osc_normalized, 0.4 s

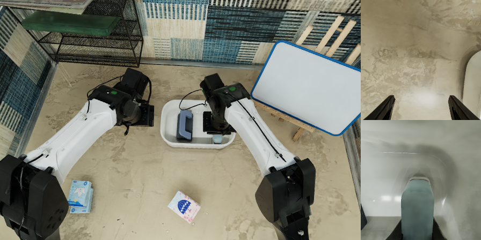R 455 -98 30, 6 -3 -100, 4 -100 3, 27. L 462 168 73, 30 1 -95, 3 -100 0, 71. Camera 145 -3 762, 42 4 -91, 8 -100 -1

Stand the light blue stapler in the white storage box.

[0.003, -0.001, -0.082, 0.009, -0.001, 0.000, 1.00, 0.000, 0.000, 0.000, 0.000, 0.000, 0.000, -0.54]
